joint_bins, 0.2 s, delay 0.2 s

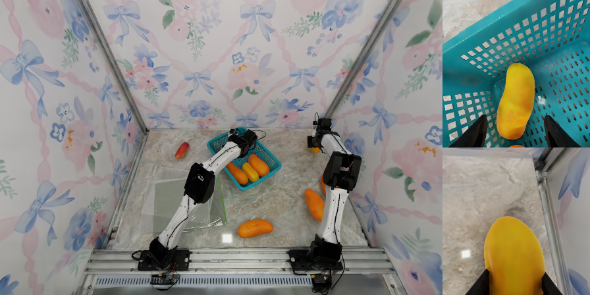R joints -14 143 121 -33 10 -13, 593 -486 50, 50 -30 -81, -16 -95 26, 47. L joints -38 148 140 -64 -36 -38, 499 35 88, 56 29 -78, 16 -96 -24, 63. Camera -113 73 882, 63 0 -78, 0 -100 0

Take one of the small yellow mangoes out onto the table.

128 128 128 128 128 128 189 131 131 127 135 130 131 172
